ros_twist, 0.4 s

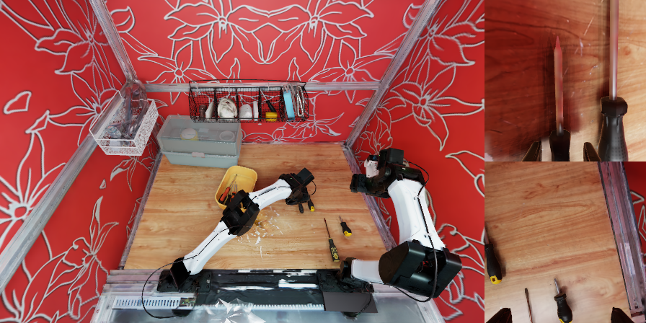R 292 -394 215, 41 -11 -91, -24 -97 1, 70. L 343 -196 20, 16 -40 -90, 0 -91 40, 31. Camera -124 78 890, 64 1 -77, 0 -100 -1

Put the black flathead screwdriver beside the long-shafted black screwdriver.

right_twist: {linear: {x: 0.000, y: 0.000, z: 0.000}, angular: {x: 0.00, y: 0.00, z: 0.00}}
right_gripper: {position: 0.070}
left_twist: {linear: {x: 0.007, y: 0.120, z: 0.112}, angular: {x: 0.20, y: 0.03, z: 0.03}}
left_gripper: {position: 0.031}
